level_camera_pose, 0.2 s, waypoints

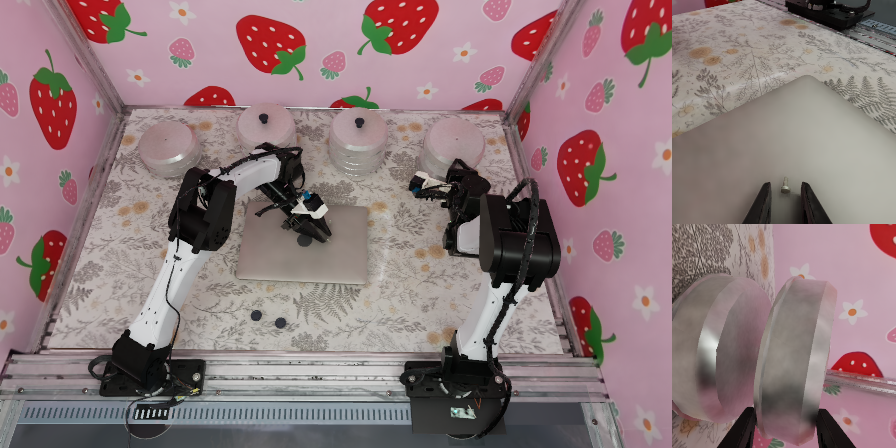R 309 799 618, 12 24 96, 3 -97 23, 42. L -15 863 467, 72 42 -56, -62 2 -79, 21. Camera 891, 1 87 50, 100 -2 0
R577700404512524596503403523042 L496716367572542444438502421021

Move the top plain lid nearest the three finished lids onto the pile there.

R577700404512524596503403523027 L496717366571542444438500421016
